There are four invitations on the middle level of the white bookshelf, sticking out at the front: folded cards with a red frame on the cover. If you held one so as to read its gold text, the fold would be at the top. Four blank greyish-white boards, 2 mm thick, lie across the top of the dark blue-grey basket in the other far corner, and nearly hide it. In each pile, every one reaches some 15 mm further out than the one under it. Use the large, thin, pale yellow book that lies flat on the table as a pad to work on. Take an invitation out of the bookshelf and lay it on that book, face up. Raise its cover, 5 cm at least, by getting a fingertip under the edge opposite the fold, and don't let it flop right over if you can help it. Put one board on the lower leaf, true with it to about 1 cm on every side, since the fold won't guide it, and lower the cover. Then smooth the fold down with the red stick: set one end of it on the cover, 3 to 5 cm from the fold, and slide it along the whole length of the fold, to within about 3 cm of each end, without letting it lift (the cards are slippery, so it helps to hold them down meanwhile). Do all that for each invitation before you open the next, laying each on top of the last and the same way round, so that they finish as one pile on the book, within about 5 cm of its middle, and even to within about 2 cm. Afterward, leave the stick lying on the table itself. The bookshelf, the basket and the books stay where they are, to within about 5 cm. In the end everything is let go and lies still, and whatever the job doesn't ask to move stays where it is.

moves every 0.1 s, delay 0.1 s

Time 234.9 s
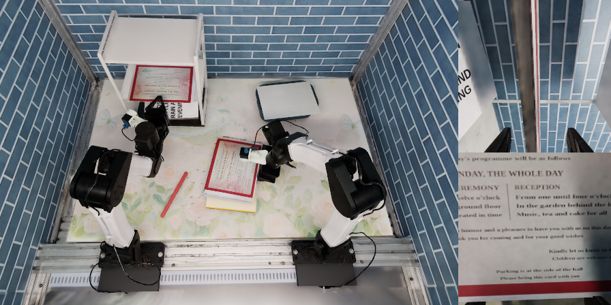C563 R525738356471595508520497598080 L436697404504501600502400501048

R497502495497500502500 L499502505
R497501495497500502500 L499502504
R498501495 L499502502
R498500496
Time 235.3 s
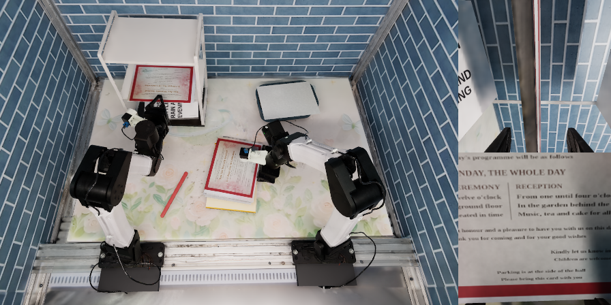C563 R525738356471595507520499598080 L436697405504502600501400502048

R499500497
R500501497
R500501498
hold
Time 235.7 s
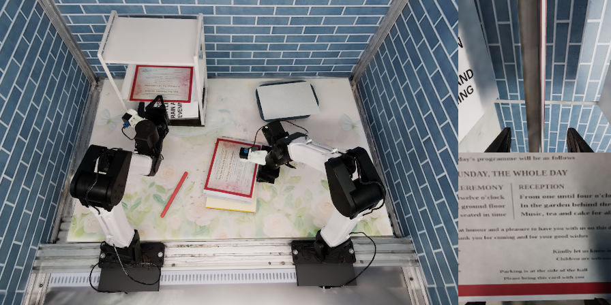C563 R525738356469595506520500598080 L436698405504503600501400503048

hold
R512496497 L500499500501499500460
R524491495 L500499500501499500460
R528487493499506503492 L500498500501499500474
